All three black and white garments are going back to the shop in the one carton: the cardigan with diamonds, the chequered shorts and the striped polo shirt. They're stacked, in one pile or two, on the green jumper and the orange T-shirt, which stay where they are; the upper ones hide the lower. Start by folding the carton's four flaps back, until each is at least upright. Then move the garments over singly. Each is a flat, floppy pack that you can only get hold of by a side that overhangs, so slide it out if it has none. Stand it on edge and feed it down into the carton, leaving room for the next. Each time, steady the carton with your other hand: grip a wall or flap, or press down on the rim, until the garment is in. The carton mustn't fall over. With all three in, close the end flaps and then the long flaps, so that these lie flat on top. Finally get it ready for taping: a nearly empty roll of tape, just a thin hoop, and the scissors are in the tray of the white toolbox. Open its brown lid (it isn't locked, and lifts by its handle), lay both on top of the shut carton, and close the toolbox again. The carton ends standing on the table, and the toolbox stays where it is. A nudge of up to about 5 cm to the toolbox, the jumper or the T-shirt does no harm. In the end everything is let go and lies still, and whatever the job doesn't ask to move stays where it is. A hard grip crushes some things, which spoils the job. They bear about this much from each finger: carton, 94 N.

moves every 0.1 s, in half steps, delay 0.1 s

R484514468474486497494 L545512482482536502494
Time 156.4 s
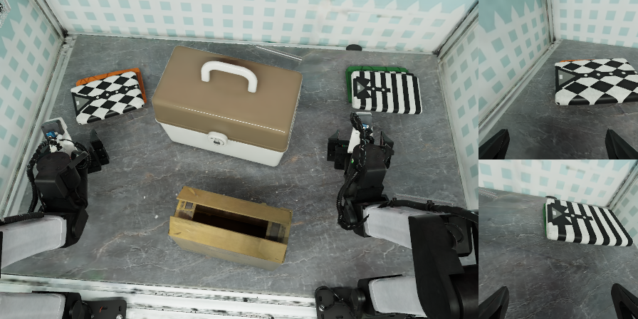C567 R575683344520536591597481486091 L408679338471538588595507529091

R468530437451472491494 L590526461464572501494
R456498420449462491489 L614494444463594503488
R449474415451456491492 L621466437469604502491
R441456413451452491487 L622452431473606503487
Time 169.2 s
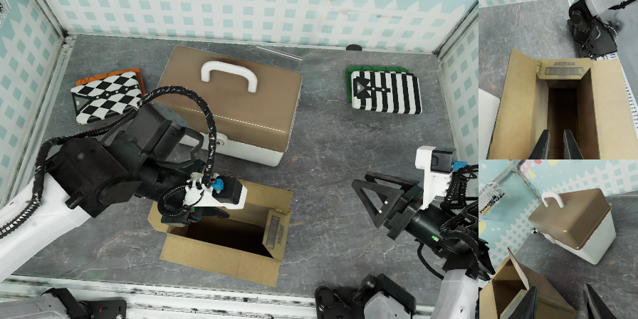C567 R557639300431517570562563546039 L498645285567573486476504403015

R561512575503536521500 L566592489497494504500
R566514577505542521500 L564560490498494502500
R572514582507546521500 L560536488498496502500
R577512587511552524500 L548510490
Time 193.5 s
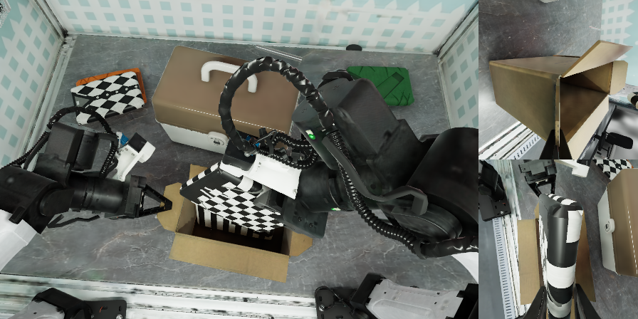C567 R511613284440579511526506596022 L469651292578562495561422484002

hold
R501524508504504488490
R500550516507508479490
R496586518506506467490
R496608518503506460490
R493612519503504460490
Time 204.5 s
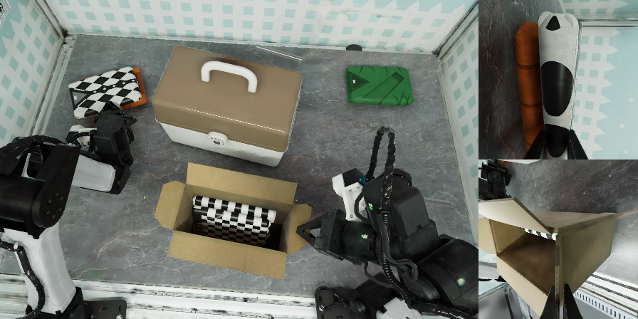C567 R531652281432567531566574484002 L420692367472528592492404527021

L499440466475500507490
L501394460479500507490
L520338456495510509490
L536304456506518515490
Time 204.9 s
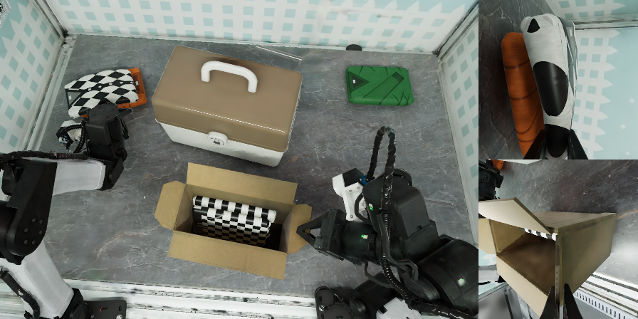C567 R531652281433567531566574484002 L419677364472535589494406535021

L550322430507534525490
L557354407503544535490
L562390383499552540490
L567408374496556544490
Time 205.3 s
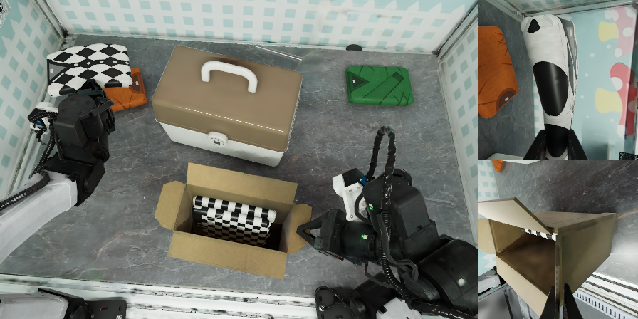C567 R531652281433567531566574484002 L427648351485525596510404527021

L573408374500556546490
L573400374504556547490
L577396375510558548490
L581394376512560548490
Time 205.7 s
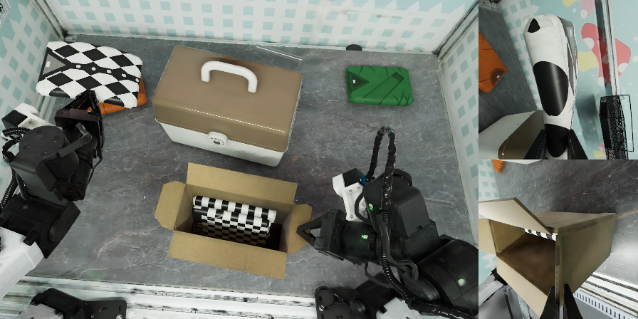C567 R531652281433567531566574484002 L437630330507519598535407515021

L609398375518574549490
L634400372526590548490
L615434392525592554490
L588466413525588558490
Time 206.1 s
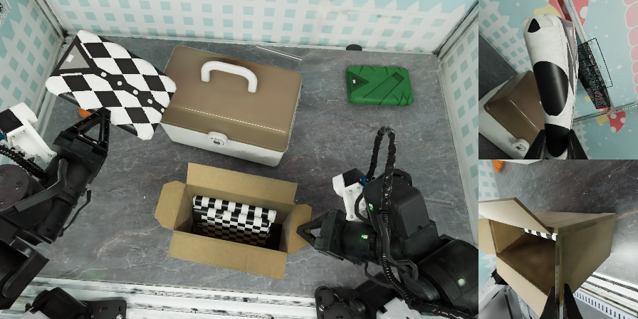C567 R531652281433567531566574484002 L454615312543514589554417487021

L564484430526584560490
L562488431529586558490
L566484428531590557490
L570482425531592555490
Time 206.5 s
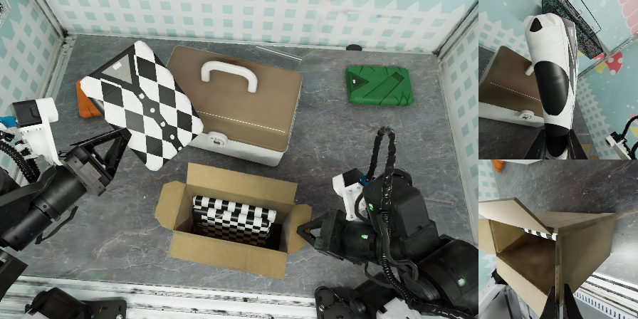C567 R531652281433567531566574484002 L459614305566525571567437459021

L571486423531592555490
L569498424529592556490
L565504424527592556490
L561510423525592556490
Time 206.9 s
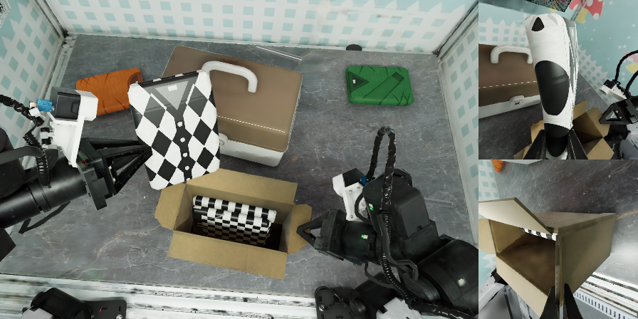C567 R531652281433567531566574484002 L467614300579539547560458432021

L558508415525594554490
L552508412523594554490
L549506416519592553490
L545508417517592553490
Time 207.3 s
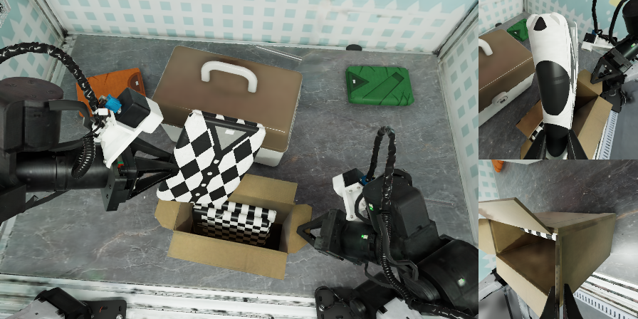C567 R531652281433567531566574484002 L479613293577562513530483406021

L553498434519580543490
L557488449518570533490
L533492462512546520490
L506498471505526511490
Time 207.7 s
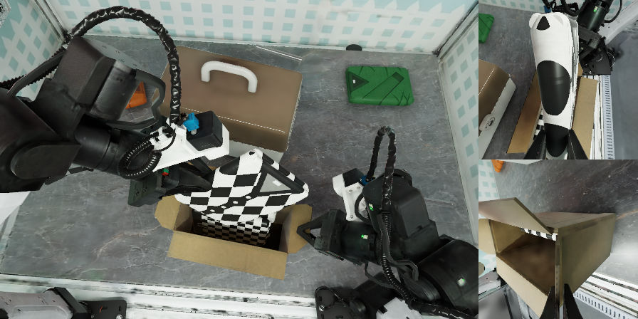C567 R531652281433567531566574484002 L492610289566575494495497400021

L484508472499512508490
L485498478497508504490
L492494483
L494490485
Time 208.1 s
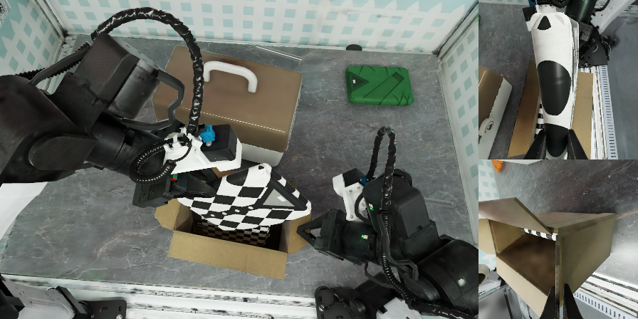C567 R531652281433567531566574484002 L491612287562578491491496400021

L497492490
L501492490
L503492492
L503492494
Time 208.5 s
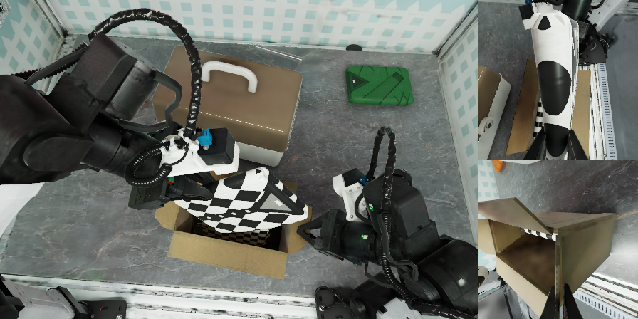C567 R531652281433567531566574484002 L490611286562578491490496401021

L503494494
L503496496
hold
hold
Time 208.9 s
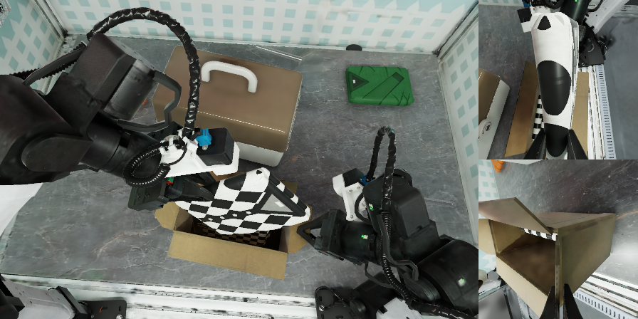C567 R531652281433567531566573484002 L490611286563577490489496401021

hold
hold
L490530513512496518490
L479562523523492537490
L479594523527494552490
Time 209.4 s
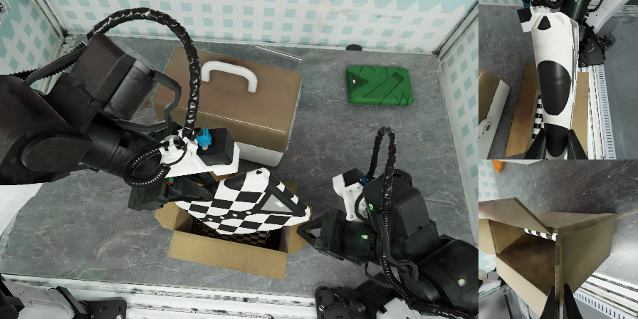C567 R531652281433567531566573484002 L490613286559580492490497401021

L481612520528498560490
L493614521527500558490
L503616525525502556490
L516620528521502551490
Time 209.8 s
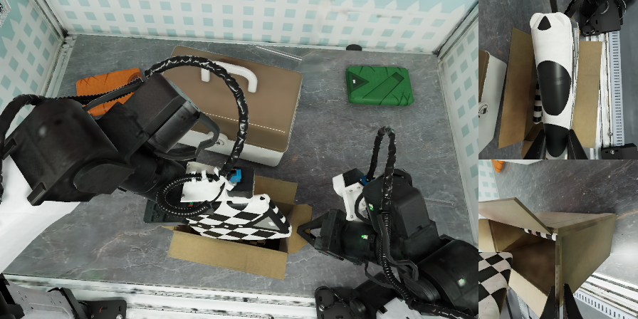C567 R531652281433567531566573484002 L491627284537593498486503401021

L525626527518500547490
L529626526517500539490
L529622524516498530490
L517620520513498526490
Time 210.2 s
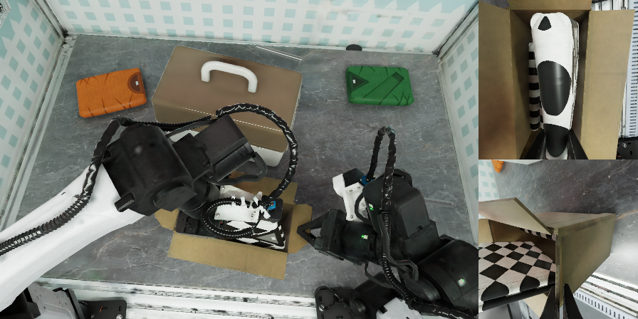C567 R531652281433567531566573484002 L496646284518598500480504402021

L508620517511496522490
L494606513507496521490
L489590509506496519490
L490558511506496515490
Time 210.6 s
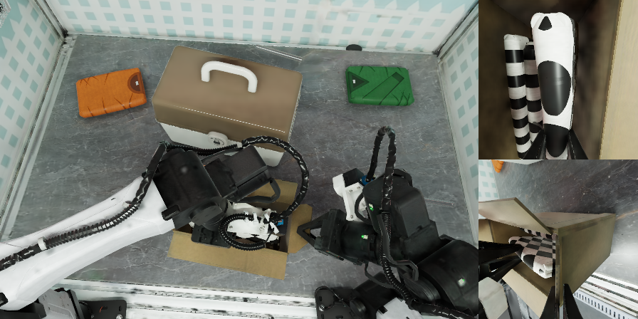C567 R531652281433567531566573484002 L497661283511599500479502402021

L490538511507496511490
L490526511507496511490
L489524511507496511490
L473520503502496518514
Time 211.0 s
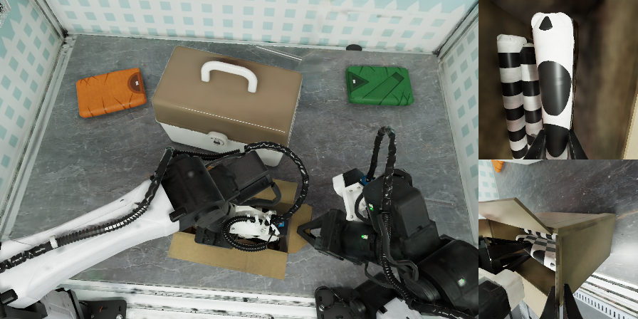C567 R531652281433567531566573484002 L498663284511599501479503402021

L462518495499496524513
L483488490494502511511
L506458487492508501500
L509416491488512472500
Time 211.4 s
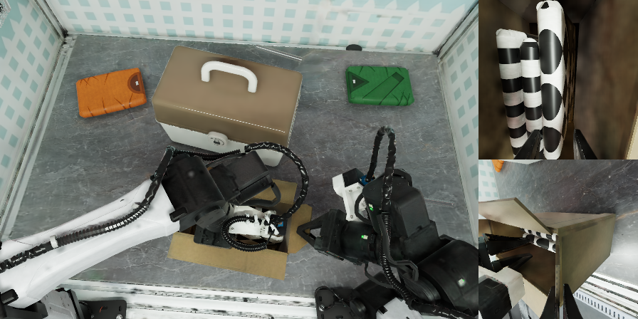C567 R531652281433567531566573485002 L498660284510599501479503402033

L505392495481516449500
L465392505476502440500
L441384518474488434500
L436412510467470447500
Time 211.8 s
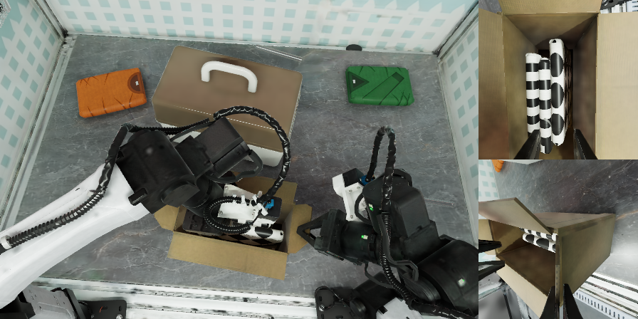C567 R531652281433567531566573485002 L496647287533594494480501402033

L447442501457460462500
L460470497447450477500
L460484497438442484500
L450488499435434487505
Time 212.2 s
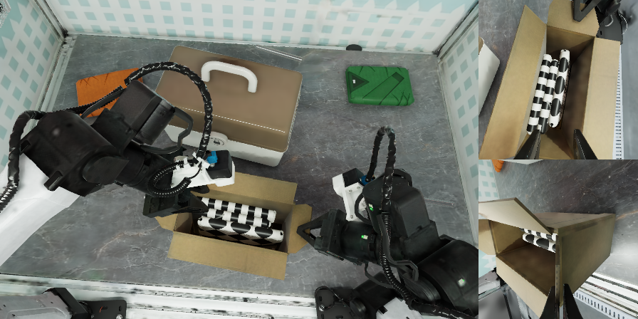C567 R531652281433567531566573485002 L485636291556582488505482402033

L444488499435430487505
L444492499435428487500
L447498501435428487500
L451510504435428489500
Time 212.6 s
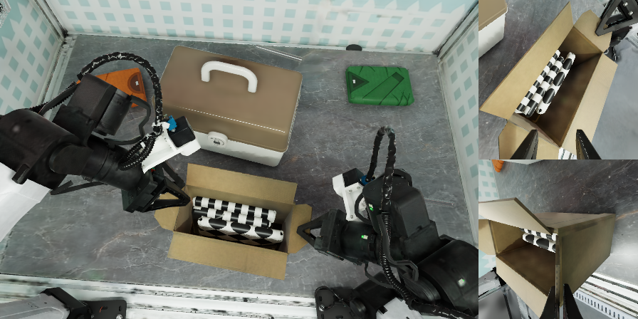C567 R531652281433567531566573485002 L475635293565575488537454419037

L453516508437428488500
L455526506437430488500
L455530508439430488500
L457534504447438489500
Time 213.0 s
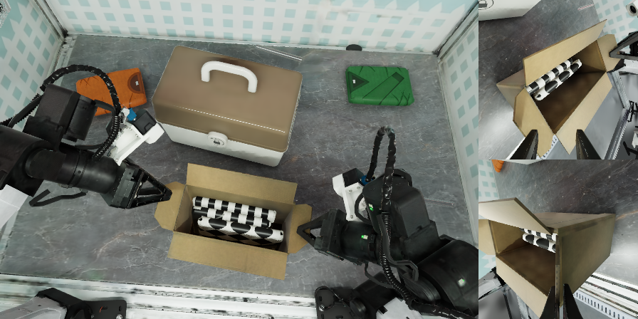C567 R531652281433567531566573485002 L466640295573568491558432456037

L457534502453444492500
L474522501469462494500
L488510498482480496500
L498502498492492497500
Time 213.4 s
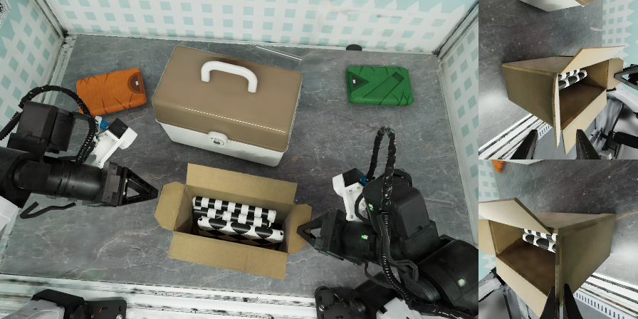C567 R531652281433567531566573485002 L461644295576565496563425481037

L498502498494496497500
L499504496
L497504496
L496504497
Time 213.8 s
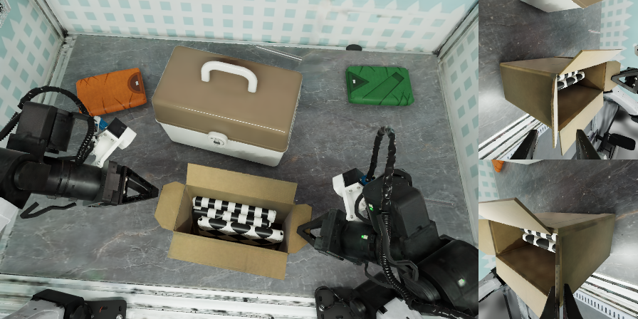C567 R531652281433567531566573485002 L461644295577564496563424484037

hold
hold
hold
hold
R498494500498500500518 L516508502502496500500
